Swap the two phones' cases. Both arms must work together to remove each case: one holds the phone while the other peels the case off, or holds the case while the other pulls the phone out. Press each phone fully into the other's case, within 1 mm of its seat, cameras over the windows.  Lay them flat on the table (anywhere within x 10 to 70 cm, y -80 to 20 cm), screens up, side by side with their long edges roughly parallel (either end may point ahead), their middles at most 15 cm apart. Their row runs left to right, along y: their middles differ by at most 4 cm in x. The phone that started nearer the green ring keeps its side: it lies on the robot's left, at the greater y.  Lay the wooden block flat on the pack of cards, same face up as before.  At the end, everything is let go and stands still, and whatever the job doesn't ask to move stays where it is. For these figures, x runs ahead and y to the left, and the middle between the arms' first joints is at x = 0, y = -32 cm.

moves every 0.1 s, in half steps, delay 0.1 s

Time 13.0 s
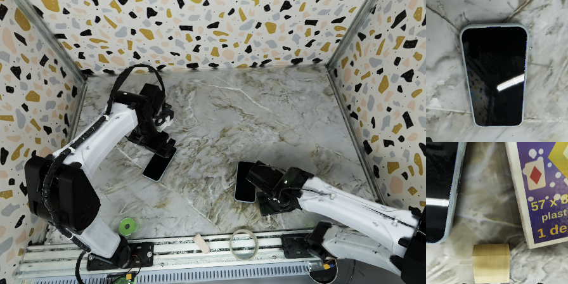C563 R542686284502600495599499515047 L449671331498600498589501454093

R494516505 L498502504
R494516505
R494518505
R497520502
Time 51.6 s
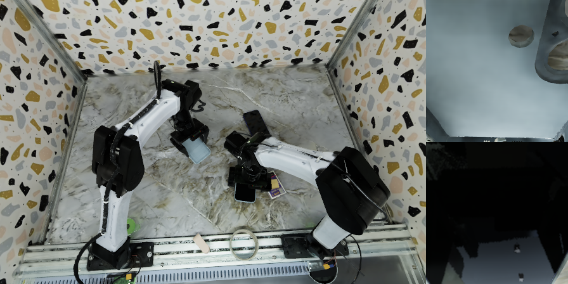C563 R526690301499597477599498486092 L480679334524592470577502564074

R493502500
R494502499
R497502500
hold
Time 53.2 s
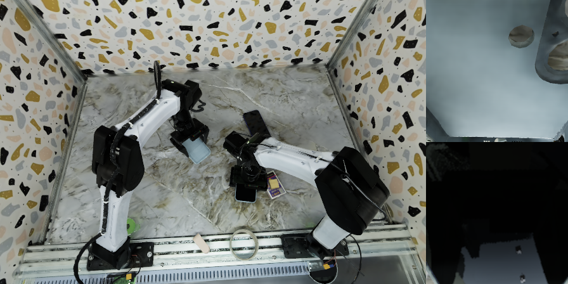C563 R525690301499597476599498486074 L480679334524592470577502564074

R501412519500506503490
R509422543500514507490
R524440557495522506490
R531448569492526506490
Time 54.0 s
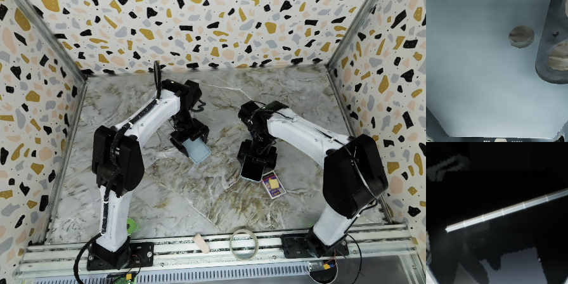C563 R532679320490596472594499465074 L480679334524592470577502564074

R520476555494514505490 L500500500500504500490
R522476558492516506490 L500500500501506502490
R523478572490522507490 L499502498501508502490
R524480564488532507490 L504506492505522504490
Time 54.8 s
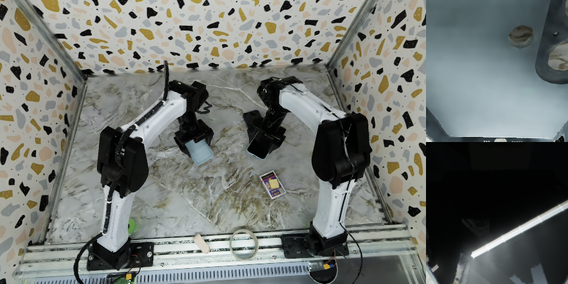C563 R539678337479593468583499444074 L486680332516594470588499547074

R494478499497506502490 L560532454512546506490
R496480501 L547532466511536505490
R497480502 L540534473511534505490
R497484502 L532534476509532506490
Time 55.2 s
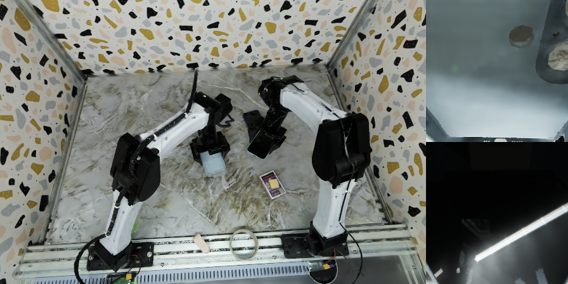C563 R539677337478592468582499442074 L497682323509596472597498525074

R497490500 L524534482510528507490
R499496498 L516526488508520507490
L509526496508518504490
L504528499508518504490
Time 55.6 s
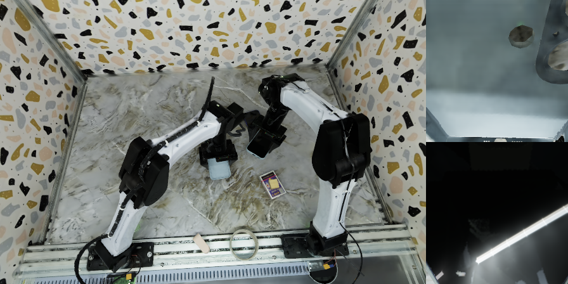C563 R539676336478592467581499441074 L502685320503597474599500513074

L504530499507518502490
L502532499505516504490
L497528500504512505490
L494530499502506506490
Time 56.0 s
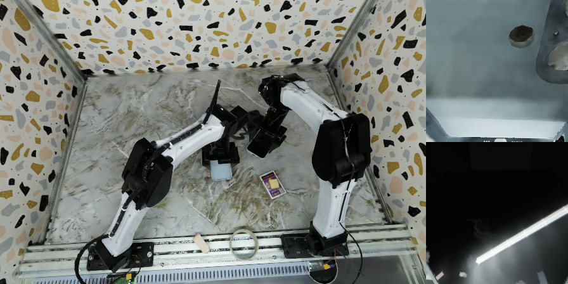C563 R539676336478592467581499441074 L503688321502597477600499506074

L493530498501504504490
L493532498
L494528499
L493528498
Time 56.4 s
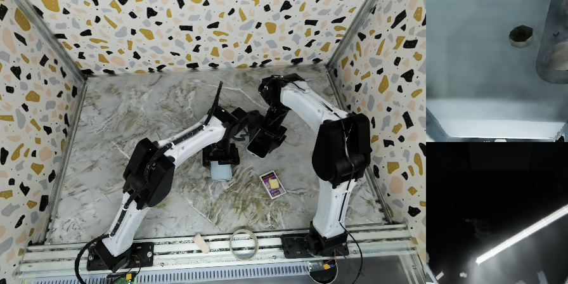C563 R539676336478592467581499441074 L503689321501597477600500505074

L493526498
L493526498
L493526498
L493524498
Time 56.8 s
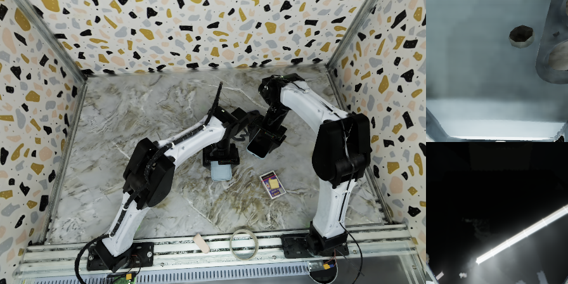C563 R539676336478592467581499441074 L503690321501597478600500504074

L493522498
L494516495
L492512493
L492508493
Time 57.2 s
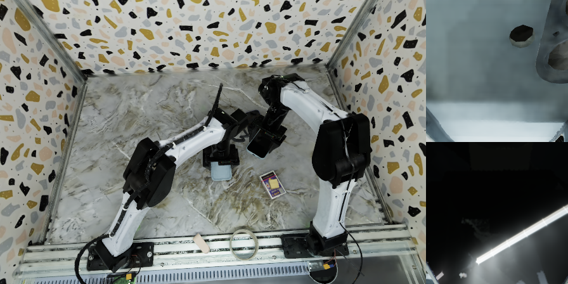C563 R539676336478592467581499441074 L503692321502598479600499504074

L492506493
L492504493
L492500493
L494498495
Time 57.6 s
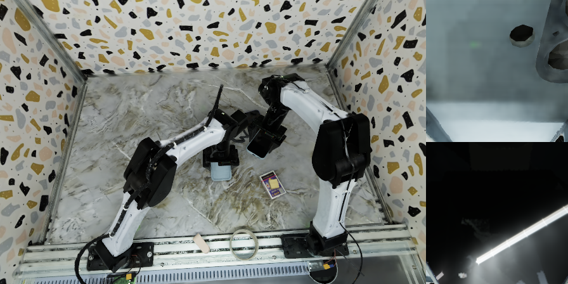C563 R539676337478592467581499441074 L503692321501598479600500504074

L494498495
L494498495
L496498495
L500494500
L502492503
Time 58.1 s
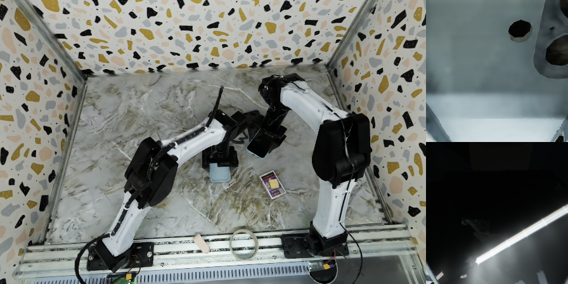C563 R539676337478592467581499441074 L502693320499597477600502504074

L504492502
L506492505
L509492509505500494490
L510492510505500494490
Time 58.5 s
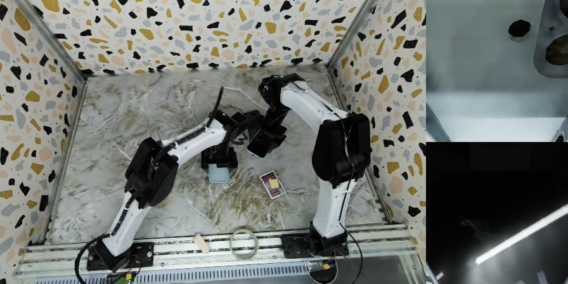C563 R539676337478592467581499441074 L501693319497597475600504504074

L510494510505500494490
L510494510505500494519
L509494509505500494519
L509494509505500494517
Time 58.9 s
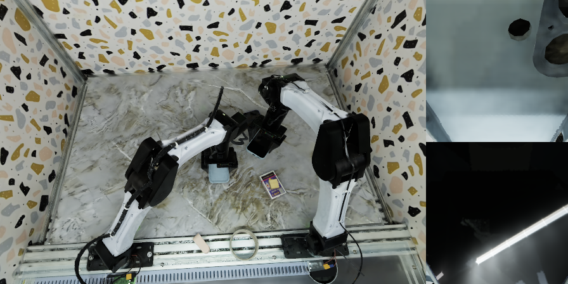C563 R539676337478592467581499441074 L502694320498597476600503504091

L505492504
L504488502
L503488500
L500480500507500500500
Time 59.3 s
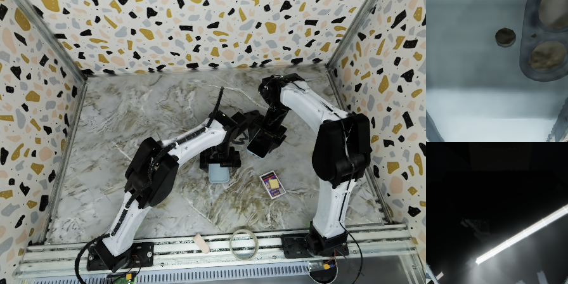C563 R539676337478592467581499441074 L502694320499597477600502504092

L500472500513500501500
L500464503518500501500
L501464504523498501500
L500466507523496501500
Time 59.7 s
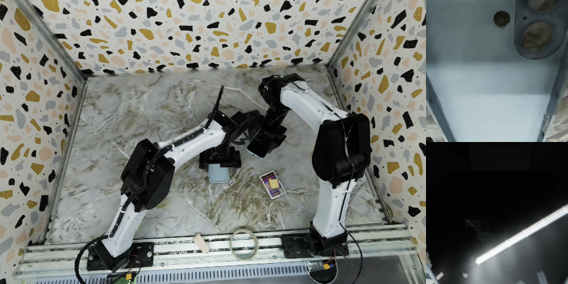C563 R539676337478592467581499441074 L502689320500599485600501502092

L499470508524496502500
L500462510524496502500
L497454510521496502500
L491446509526502498500
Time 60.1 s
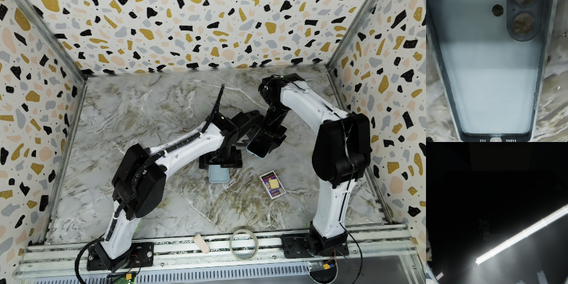C563 R539676337478592467581499441074 L503684320500600494600500501092

L483442507531510495500
L474448504539518492500
L473454507545526490500
R484500499 L474460512548530487500
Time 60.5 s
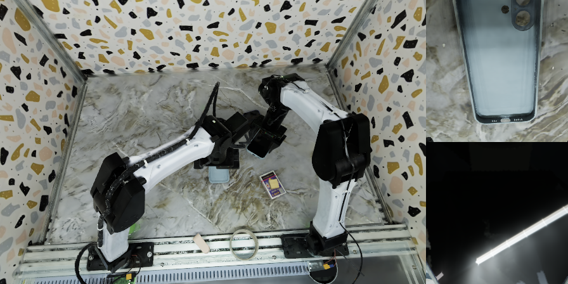C563 R539676337478592467581499441074 L496674317504599510600497492092

R467500499 L476464518549532486500
R439500498 L482466523548530485500
R418502496 L483466525547528486500
R415508493 L492470526541522488500
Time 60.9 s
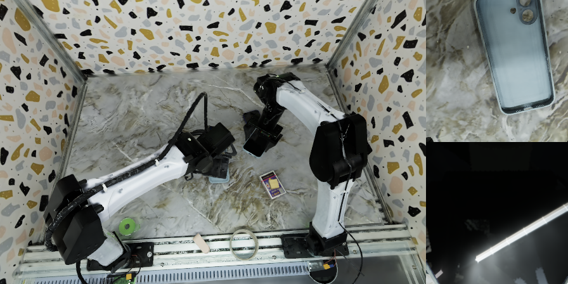C563 R532675337479593469582500443074 L491670315511596526597494478092

R414510491494504502490 L492472526539522489500
R415508493494506502490 L491472524539522489500
R422506495494508502490 L488474521536520488500
R417506491493508500490 L489470525538520487500
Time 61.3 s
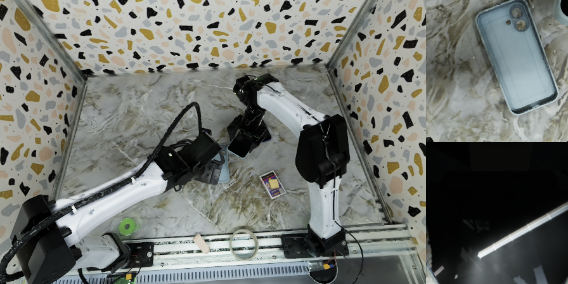C563 R518675337478593470583501444074 L487668314519591538594494466092

R415506488493506500490 L491470529539520486500
R421508486492506499490 L493474528538520487500
R425508483492506499490 L498476528536520488500
R435506483489506498490 L504474532535518487500
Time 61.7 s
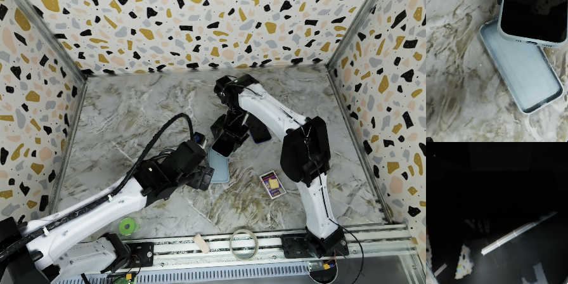C563 R504675337477593471583502444074 L484666314528583548589496455092

R444506484490506497490 L508476531532516486500
R452506485490506497490 L510478527528514487500
R470508482490506497490 L515478524523510488500
R485508483490504497490 L520484530525512487500
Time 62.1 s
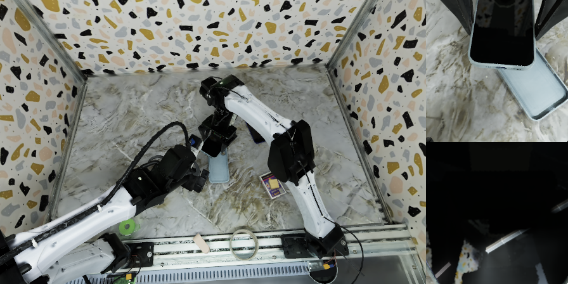C563 R495675337477593471582503443074 L482665316533577555586499449092

R497508485490504497490 L522488533527514486500
R499508488490502497490 L522492536527516486500
R499510491492502499490 L524484532522512486500
R499510491493502498490 L526478533518510487500
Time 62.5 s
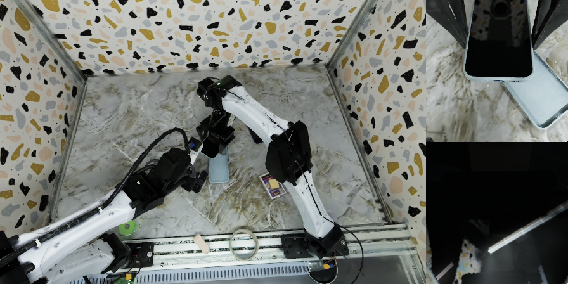C563 R495675337477593470581501442074 L483667318538572558583502444092

R499510491493502498490 L528480532513506488500
R499510491493502498490 L525490531510504490500
R498506494 L524498529507502492500
R498502497 L520498525505502494500
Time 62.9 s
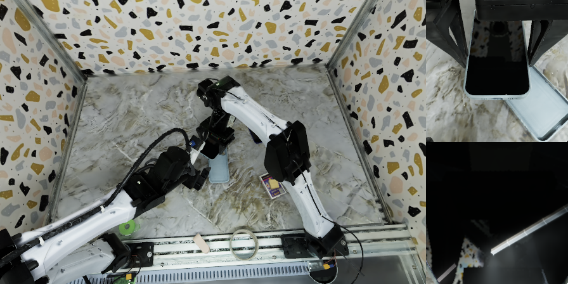C563 R495677336478592467581498441074 L485666320541569560581502442092

R499496498 L518494521504500492500
R499496498 L514490519506500491500
L514490519504500492500
L513490518504500492500
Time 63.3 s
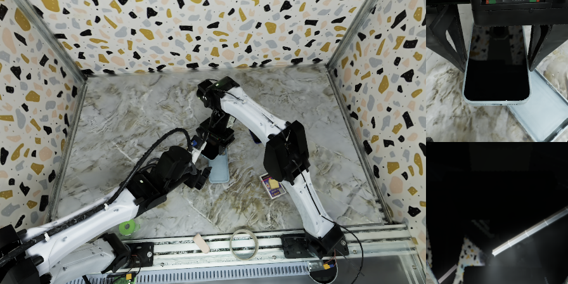C563 R495677336478592467581498441074 L485666320541568560581502442092

L513492518504500492500
L511490515504500495500
L510490510504500495500
L508490507
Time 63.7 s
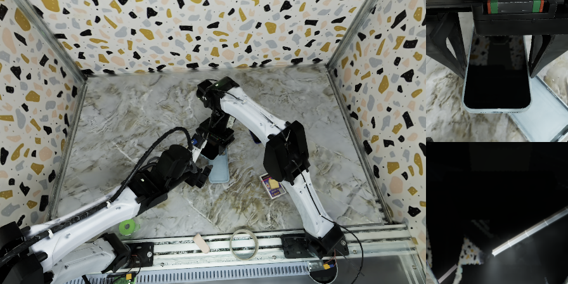C563 R495677336478592467581498441074 L486666322543567561581501442092

L506490505
L502494503
L501496502
L501496502
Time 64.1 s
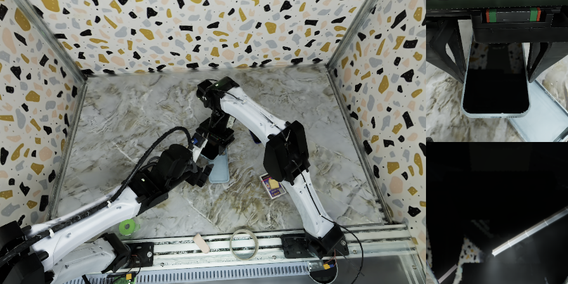C563 R495677336478592467581498441074 L487666322543566561581501442092

hold
hold
hold
hold
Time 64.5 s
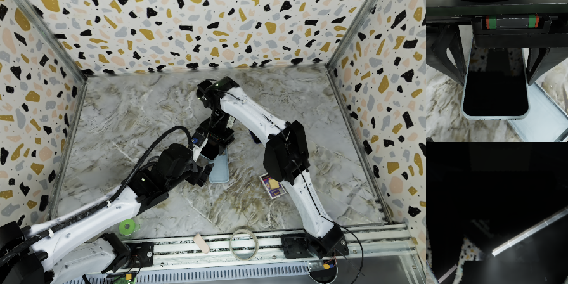C563 R495677336478592467581498441074 L487665322543566562581501442092

hold
L508518514500500500500
L516532528502502499500
L516530525
L519522526506502495500
L522512526510502493500
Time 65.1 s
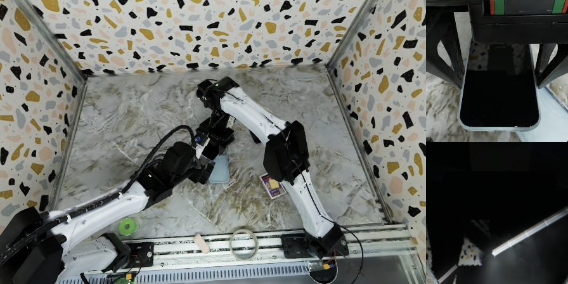C563 R495677336478592467581498441074 L489671326543567561582501442092

L520518527508502494500
L514518519505502496500
L511514515505502496500
L510510510505502496500
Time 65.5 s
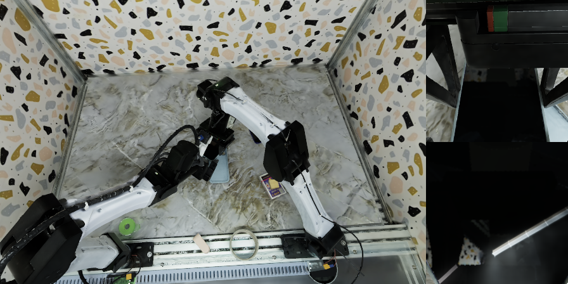C563 R495677335478592467581498441074 L491673329544565562582500442092

L506514508
L502516503
L501516502
L501520502
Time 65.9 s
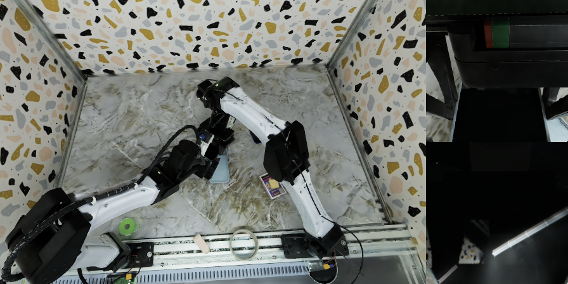C563 R495677335478592467581498441074 L493674331545563563582500442092

L500526500
L499524498
L496518495
L495514494
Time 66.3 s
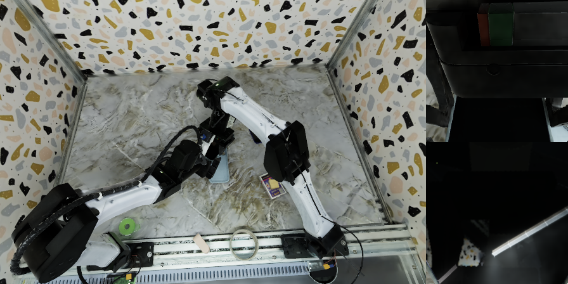C563 R495677335478592467581498441074 L493676332545563564581500442092

L494514492
L494514492
L493516490
L493516490
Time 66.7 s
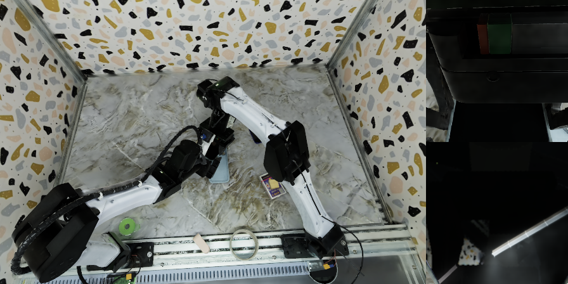C563 R495677335478592467581498441074 L493676332545562564581500442092

L494512492
L498506497
hold
hold
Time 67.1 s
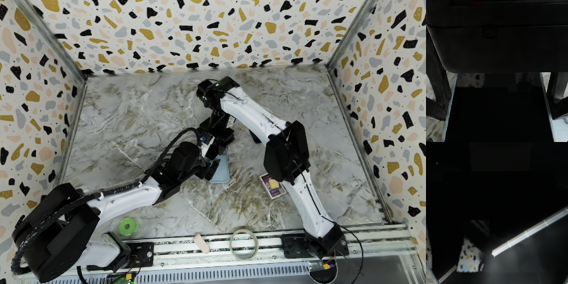C563 R495677335478592467581498441074 L493677331545563563581500441092

L500500500500500500460
L500502500500500500460
L502500499500502500460
L500500500500500500460
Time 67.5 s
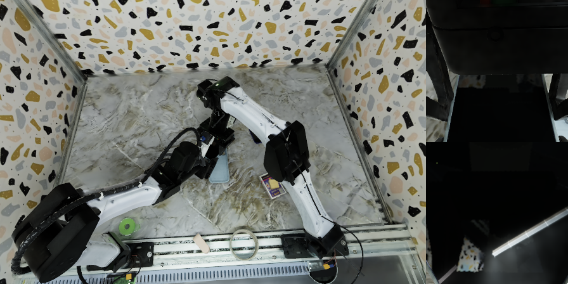C563 R495677335478592467581498441074 L493677331545563563581501442074

L502500499500500500460
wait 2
L499504498511500492490
L499508498523500483490
L499508498531500478490
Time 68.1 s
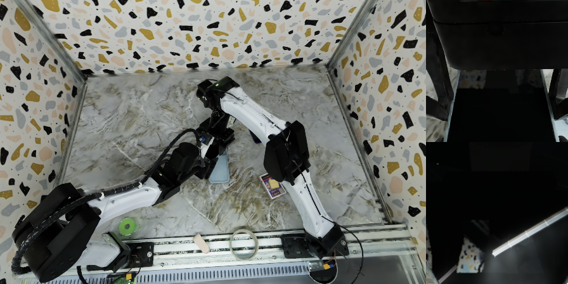C563 R495677335479592467581497441074 L492678331547559566581500442074

L503506500536500474490
L504504502537500473490
R499496498 L504504502537500473490
R499496496 L503504500537500473490
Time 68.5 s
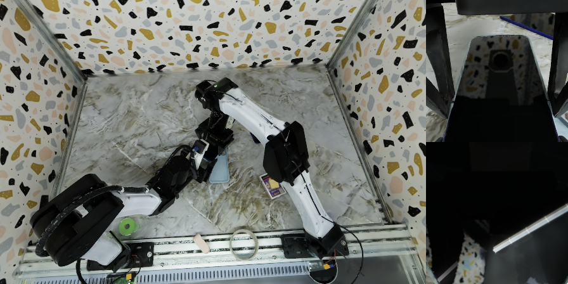C563 R495677336479593469580498441074 L492680332554539575581501442074

R501494494 L502502499537500473490
R500494493495496504490 L500498497525500480490
R499494491495496504490 L499496496513500488490
R499494491 L500496493505500496490
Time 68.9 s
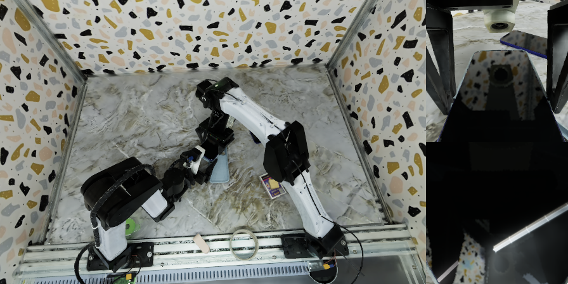C563 R495677336478592469580499440074 L492680332557521579581501442074

R500496493 L502498496
R501500494 L503500498
R501502494 L503502498
R502504496 L503504498
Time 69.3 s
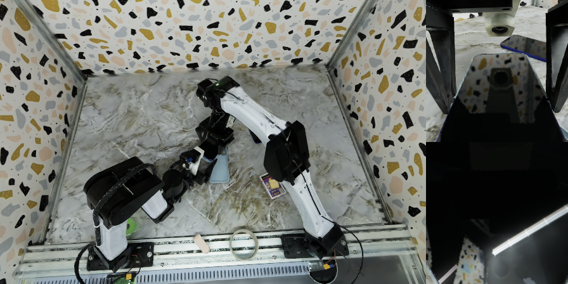C563 R495676336477592468580499440074 L492679332557519580581501442074

R503504498 L502504499
R503504498 L502504499
R503504498 L502504499
R504504499 L502504499
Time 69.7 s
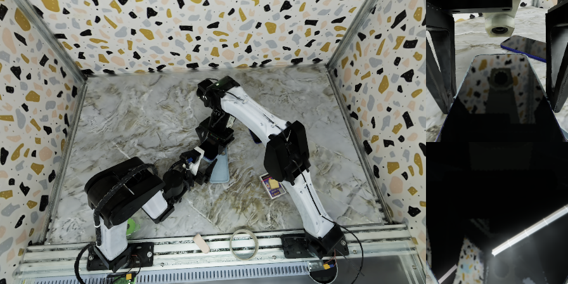C563 R495676336477592467580499440074 L492679331557519580581501442074

R503504500 L502504499
R503504500 L502504499
R503504500 L502504499
R503504500 L500504500497500500515
R501504502 L500504500497500500515
R501504502 L502504499497500500514
R496504508503508498490
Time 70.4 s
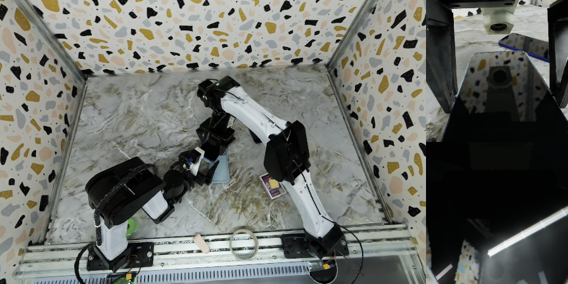C563 R496676334479591465584499445074 L492681331558521579581499441088

R494506512503512498490 L498494501
R494506512503512498490 L498492504
R494506512503510498490 L498492504
R494506509504508499490 L498492504
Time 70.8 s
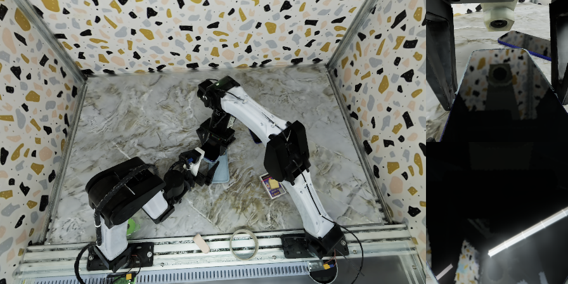C563 R495676335478591465582498443074 L492681331558521579581499441088

R496504508504504499490 L498490504495498506500
R498504504 L498486504487500512500
L501478504477500519500
R503502498 L504476505469500525500
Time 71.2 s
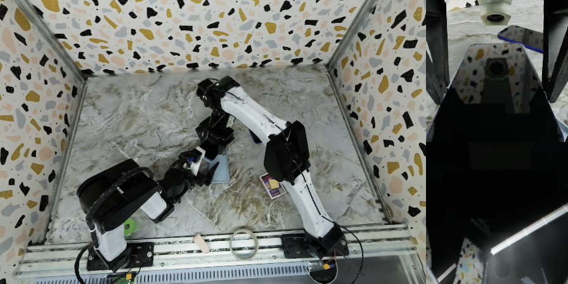C563 R495677336477592468581499441074 L493677331557527578581500441088

R502500496 L499494506459500532500
R503498498 L492516499451500538500
R503498498 L482532493445498540500
L481534487443500541500
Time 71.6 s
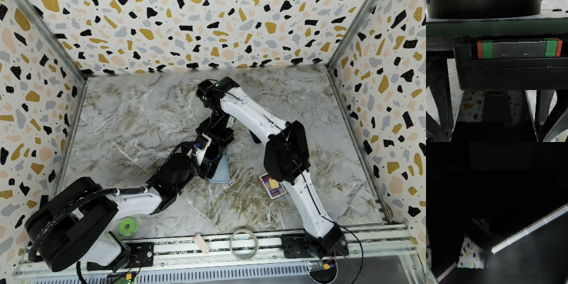C563 R495677336478592468581499441074 L495672333553544573581501441088

R500494497 L482528486456500532500
R499492498 L482520486471500518500
R499492498 L484516485483500510500
R499492498 L489506491491500504500
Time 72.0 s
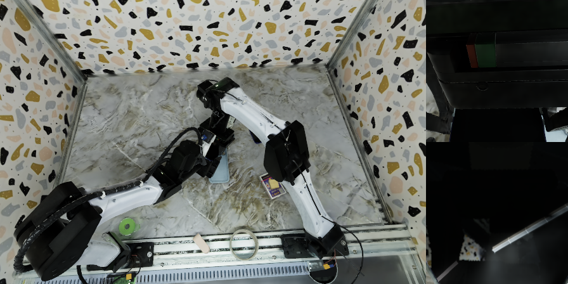C563 R495678336479592468581498441074 L493677332545563564580502441088

R499492498 L494492499
R499492498 L498484504
R499492498 L499480506
R499494498 L502482506
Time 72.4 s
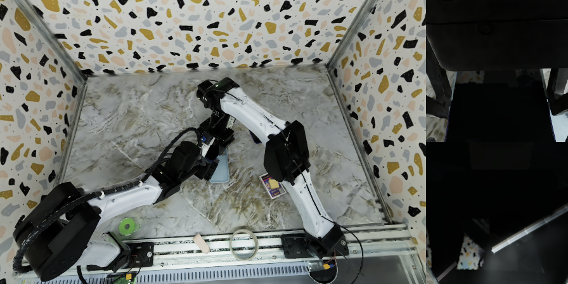C563 R495677336478592467581499441074 L492678331544565562581502441088

R500494500 L504486505
L505492504
L502496503
L502496503
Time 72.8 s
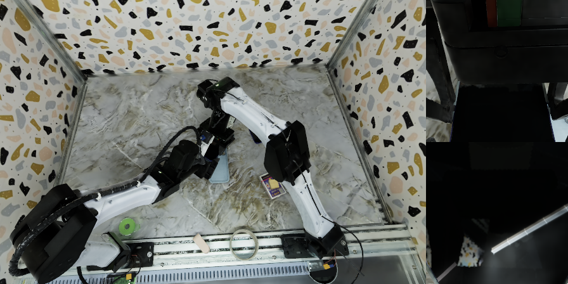C563 R495677335478592467581498441074 L492676332545564562581501441088

hold
hold
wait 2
L500500500500500500460
L500500500500498500460
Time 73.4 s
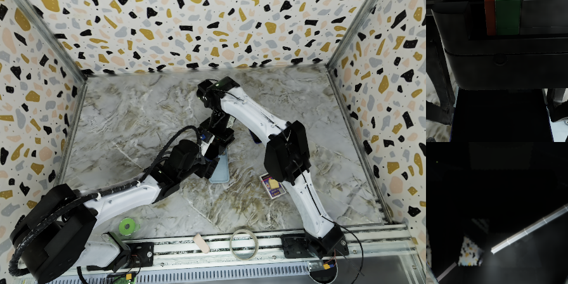C563 R495676336478592468581499441074 L493676332545563563580501441071

L500500500500498500460
L500500500500500500460
L500500500500500500460
hold
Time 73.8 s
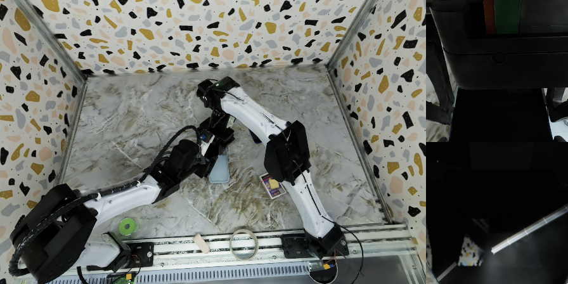C563 R495676336478592468581499441074 L493676332545563563581501441071

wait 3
L500502500505500496490
L500504500511500492490
L500506500516500488490
L500508500519500486490
L500508500521500485490
L501508502521500485490
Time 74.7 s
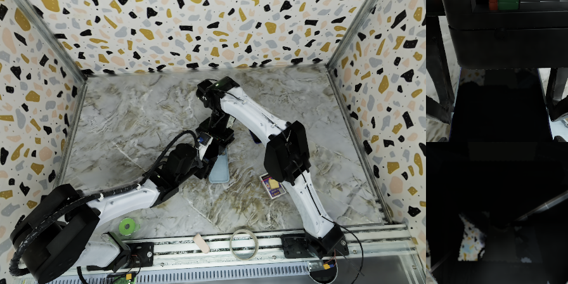C563 R495676335478592468581499441074 L492676331549556567581500441071

L503506500516500488490
L503504500511500495490
L502504499508500497490
L500506500
